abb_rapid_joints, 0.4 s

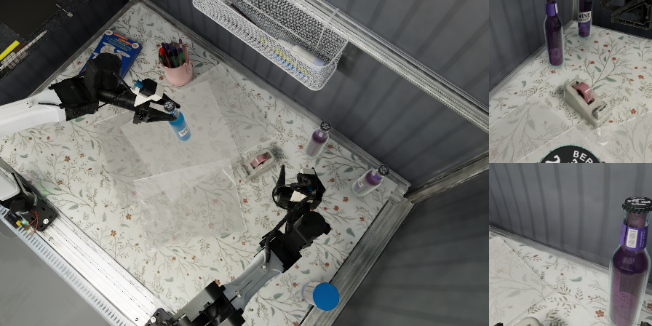R joints -12 111 68 29 -46 -5, 534 -290 193, 80 57 -17, 56 -82 -10, 72. L joints -17 102 79 -5 41 20, 447 54 247, 45 -82 -35, -88 -47 -2, 30. Camera 244 -343 1120, 23 18 -96, 62 -78 0
T_ROB_R: MoveAbsJ [-12.4,110.8,67.5,29.1,-45.9,-5.1], vmax, fine, tool0;
T_ROB_R: g_MoveTo 72.4;
T_ROB_L: MoveAbsJ [-16.9,101.5,79.3,-4.9,41.2,19.5], vmax, fine, tool0;
T_ROB_L: g_MoveTo 30.1;

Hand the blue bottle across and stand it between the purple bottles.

T_ROB_R: MoveAbsJ [-8.7,106.8,60.2,34.9,-55.7,-5.7], vmax, fine, tool0;
T_ROB_R: g_MoveTo 80.0;
T_ROB_L: MoveAbsJ [-21.1,106.9,88.3,-13.2,47.4,22.8], vmax, fine, tool0;
T_ROB_L: g_MoveTo 0.0;
